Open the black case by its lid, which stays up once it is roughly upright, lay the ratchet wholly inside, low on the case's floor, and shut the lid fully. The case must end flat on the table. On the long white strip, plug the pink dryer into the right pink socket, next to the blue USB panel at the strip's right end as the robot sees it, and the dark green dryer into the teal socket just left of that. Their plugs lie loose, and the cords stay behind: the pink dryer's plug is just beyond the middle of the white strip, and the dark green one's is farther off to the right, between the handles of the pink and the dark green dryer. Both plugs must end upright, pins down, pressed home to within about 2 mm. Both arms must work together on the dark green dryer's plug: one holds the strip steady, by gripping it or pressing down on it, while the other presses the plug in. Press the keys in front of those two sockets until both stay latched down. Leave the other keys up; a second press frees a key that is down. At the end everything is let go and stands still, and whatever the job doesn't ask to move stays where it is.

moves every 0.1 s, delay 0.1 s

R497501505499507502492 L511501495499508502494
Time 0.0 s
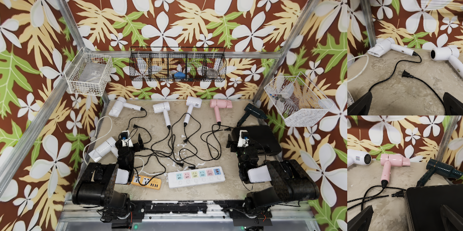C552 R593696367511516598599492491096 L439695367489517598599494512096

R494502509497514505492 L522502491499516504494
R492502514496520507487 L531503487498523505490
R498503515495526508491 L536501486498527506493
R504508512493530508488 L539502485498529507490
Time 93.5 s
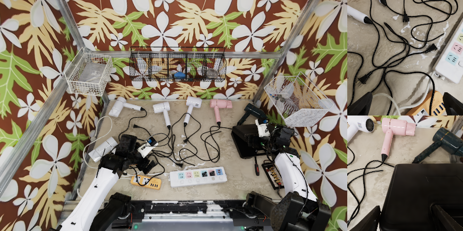C552 R606684362491568572599501512075 L472687331548578539564499423095

R501482521473504497500
R501485520472504496500
R501491517472504496500
R501495513475504496500
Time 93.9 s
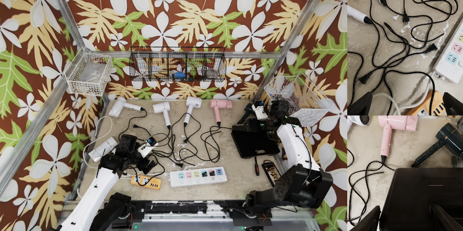C552 R606676373492584553599502512075 L472687331548578539564499423095

R502498507478504496500
R502501498484504497500
R502502496485504497500
R502503496486504497500
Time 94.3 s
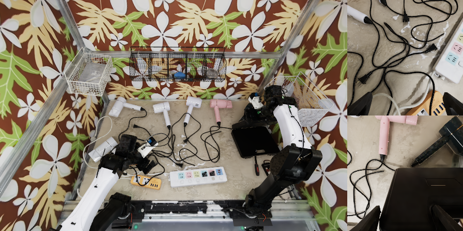C552 R605673380493592538599503512075 L472687331548578539564499423095

R503502499486504497500
R502503498488504496500
R502503497488504496500
R503503497488504496500
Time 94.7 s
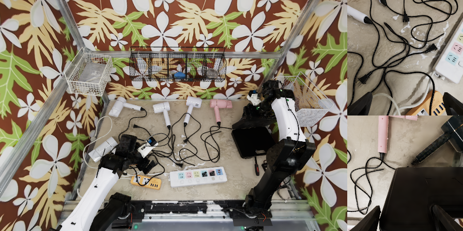C552 R605672382494595531599503511075 L472687331548578539564499423095

R503503498488504497500
R503503495490504497500
R503504492492503497500
R502504490493503497500
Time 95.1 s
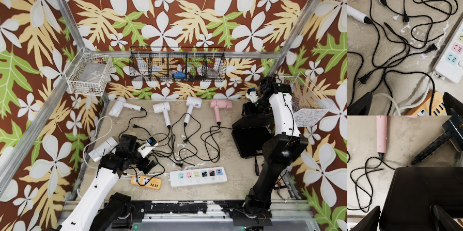C552 R605672385495597525599503510075 L472687331548578539564499423095

R503504491494503497500
R503504491495503497500
R503504492495503497500
R503504492496503497500
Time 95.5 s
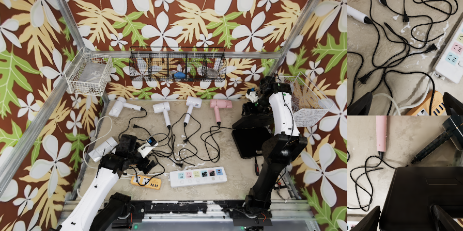C552 R605672385495597524599503510075 L472687331548578539564499423095

R502503494497502498500
R502503496498502498500
R502502498
R501501499
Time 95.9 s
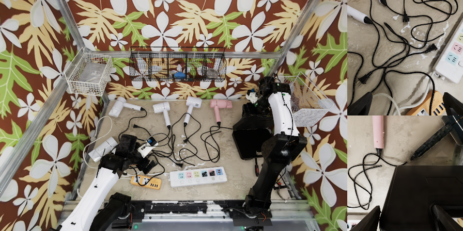C552 R605673383497598520600501508075 L472687331548578539564499423095

hold
hold
hold
hold
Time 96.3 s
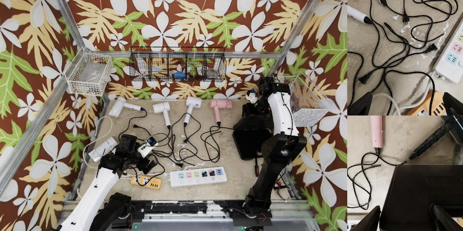C552 R605673383498598520600500507075 L472687331548578539564499423095

hold
hold
R500499500500499501521
R500500500500499501521
R499499500500499501512
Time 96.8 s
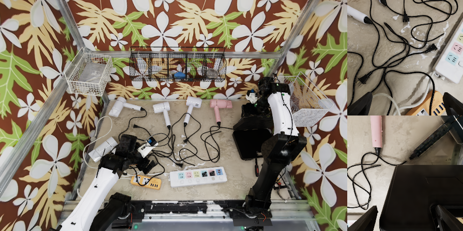C552 R605673383498598520600500507083 L472687331548578539564499423095

hold
hold
hold
hold
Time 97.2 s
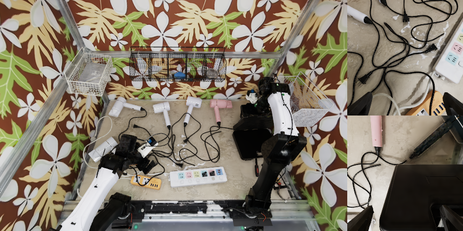C552 R605673383498598519600500507095 L472687331548578539564499423095

R499499502
R500492501503499500500
R500485501506499500500
R500479498509499500500
R500472496513500501500
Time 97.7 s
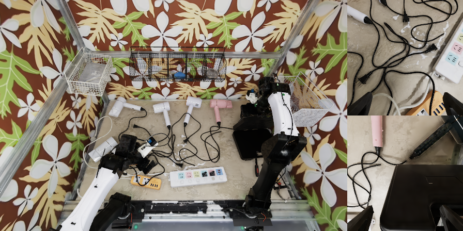C552 R605672383498598520600500508095 L472687331548578539564499423095

R500470489516500501500
R500472487518500502500
R500481478517500502494
R500487474516500502494
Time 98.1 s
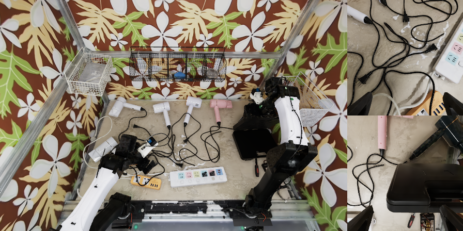C552 R605665377497595532600500508094 L472687331548578539564499423095

R502498473513504501490
R504503478512509500493
R507513486510516500490
R511519491508523500494
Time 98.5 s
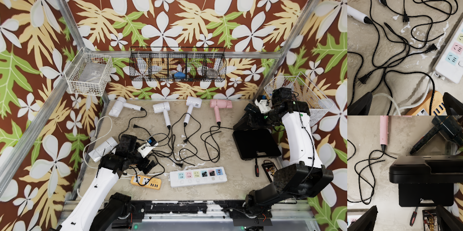C552 R605664364498591541600500504082 L472687331548578539564499423095

R515523494507528500491
R517523494507530500494
R518522493507531499490
R518521493508532499493
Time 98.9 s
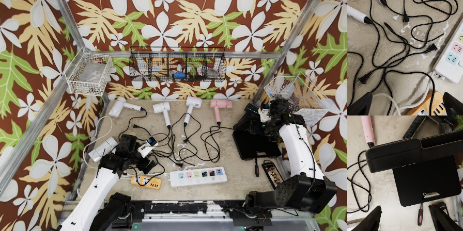C552 R608673358507591541598501481071 L472687331548578539564499423095

R518521492508532499491
R518523491507532499494
R518523491507532499490
R517523490507532498493
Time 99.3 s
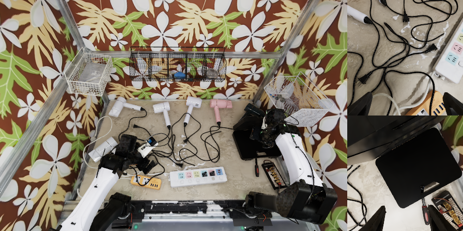C552 R612682353518590539589502455059 L472687331548578539564499423095

R518523490507532498491
R520522490507533498494
R523520493507533498490
R525518494507533497493
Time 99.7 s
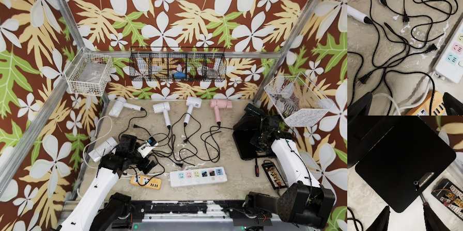C552 R615691348529590534573502432047 L472687331548578539564499423095

R528518496507533497491
R531520496505533497494
R532523495504533498491
R531523494503532498493
